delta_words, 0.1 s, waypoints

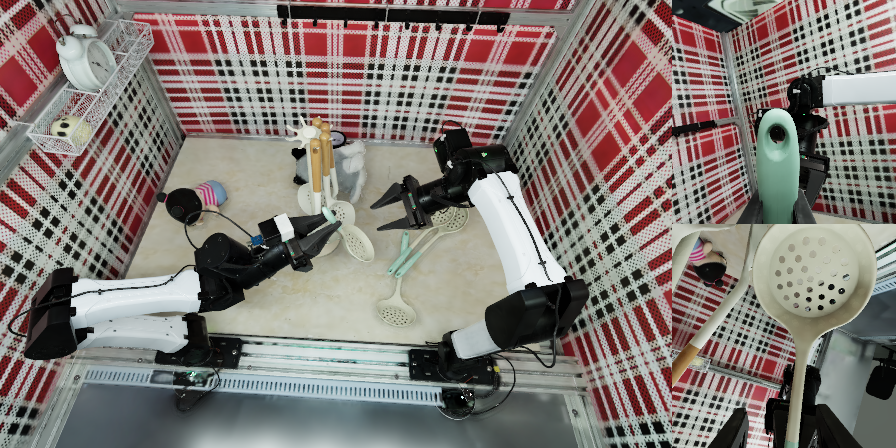R 95 574 405, -84 54 -4, 26 35 -90, 40. L -4 491 337, 85 -41 33, 44 21 -87, 19. Camera 885, 1 83 56, 100 -1 0

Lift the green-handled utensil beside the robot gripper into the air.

R right 30 down 30 away 10 tipaway 3 ccw 1 tipright 10 open 1 L right 18 down 6 away 16 tipnear 10 ccw 7 tipleft 7 close 19
